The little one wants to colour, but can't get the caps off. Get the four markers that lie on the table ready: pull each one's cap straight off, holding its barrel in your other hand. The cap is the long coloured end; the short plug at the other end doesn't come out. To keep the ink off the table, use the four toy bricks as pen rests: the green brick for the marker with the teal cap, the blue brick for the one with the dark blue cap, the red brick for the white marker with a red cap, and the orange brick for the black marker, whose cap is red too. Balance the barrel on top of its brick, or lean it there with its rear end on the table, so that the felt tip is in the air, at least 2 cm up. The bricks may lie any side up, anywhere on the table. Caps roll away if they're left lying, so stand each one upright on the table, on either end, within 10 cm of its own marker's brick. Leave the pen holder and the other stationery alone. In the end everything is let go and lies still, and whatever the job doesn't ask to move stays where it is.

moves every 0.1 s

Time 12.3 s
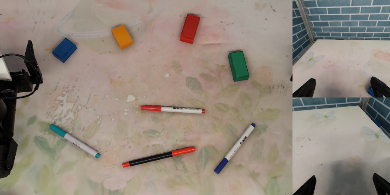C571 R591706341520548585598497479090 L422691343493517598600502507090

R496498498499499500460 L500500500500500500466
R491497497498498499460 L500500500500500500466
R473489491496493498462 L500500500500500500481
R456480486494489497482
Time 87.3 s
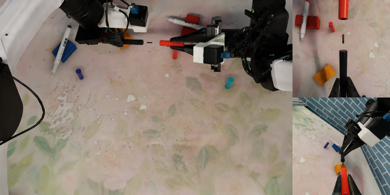C571 R508686340401513508499438579011 L479698347545589490480499402010

R504494489496502491490 L484521526501484521490
R490504483491503485490 L500519533502479523490
R484514481485509475490 L506520531502480521490
R482520482481514468490 L505524522501482517490
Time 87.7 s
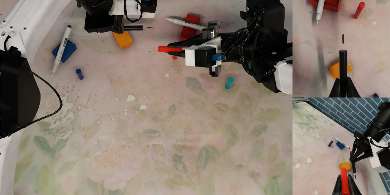C571 R504686335404527510494445584011 L481703357530595499495500400010

R484524483479518462490 L495525508499486513490
R487528483477520459490 L491524503499490509490
R491531483475522458490 L492515503500494506490
R495532482474524457490 L493511503501496504490
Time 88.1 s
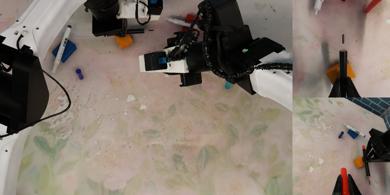C571 R495691330419557514489462592011 L480708357524597499503498400010

R498533481474525456490 L495507504502497504490
R499539480473525455490 L495506503501498503490
R504541479474524457490 L495505502501498503490
R509537479476522460490 L495505502501498503490
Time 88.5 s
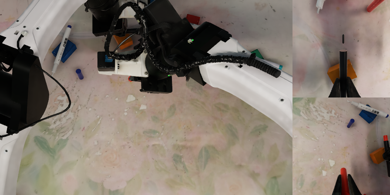C571 R486698325452587511499487599011 L480709358523597500504499400010

R516526482482517470490 L497505501501499503490
R519517486487513478490 L497503501
R520510489491508486490 L498501502
R514506493494505491490
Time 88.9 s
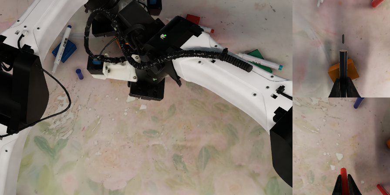C571 R489702322471595506509497600011 L479710358521598501505500400010

R509504495495502495490
R506504496496501496490
R504503497497501497490
R503503498497500497490
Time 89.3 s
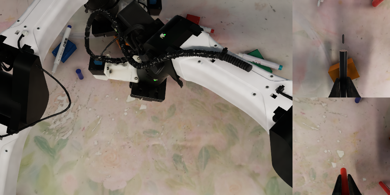C571 R490703322473596505511498599011 L479710358520598501505500400010

R503502498498500498490
R503502498
R502501498
hold
